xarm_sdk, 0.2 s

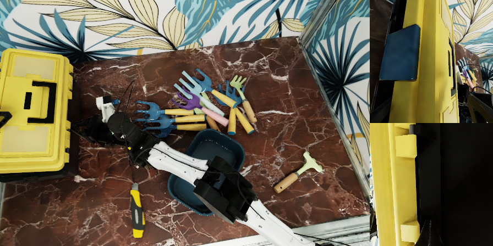R 457 279 119, 36 93 -3, -2 -3 -100, 0. L 439 412 226, 65 -49 -58, 2 -76 65, 91. Camera 145 1 757, 39 -6 -92, -16 -99 0
right.set_servo_cartesian([457.1, 279.0, 119.1, -92.0, 0.6, -20.9])
right.set_gripper_position(0)
left.set_servo_cartesian([438.6, 411.7, 226.4, 131.7, -28.9, 30.0])
left.set_gripper_position(850)

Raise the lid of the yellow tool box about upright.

right.set_servo_cartesian([455.7, 279.3, 121.8, -91.6, 0.4, -20.1])
left.set_servo_cartesian([441.6, 414.4, 219.3, 128.2, -28.1, 31.2])
left.set_gripper_position(849)
